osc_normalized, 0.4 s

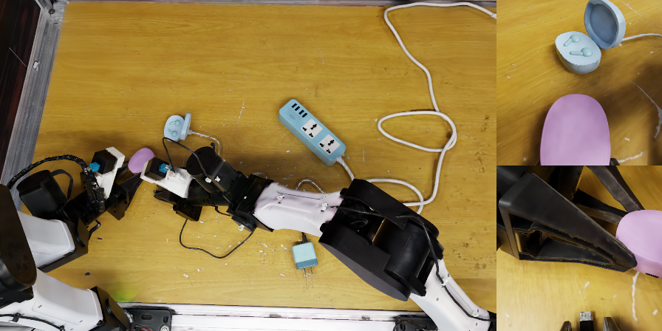R 258 246 14, 11 86 -51, 98 -18 -10, 21. L 298 307 21, 74 -53 -41, -58 -82 0, 37. Camera 49 59 793, 33 2 -95, 3 -100 -1

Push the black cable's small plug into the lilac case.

[-0.007, 0.002, 0.001, -0.004, -0.003, 0.009, 0.57, 0.000, 0.000, 0.000, 0.000, 0.000, 0.000, 0.36]
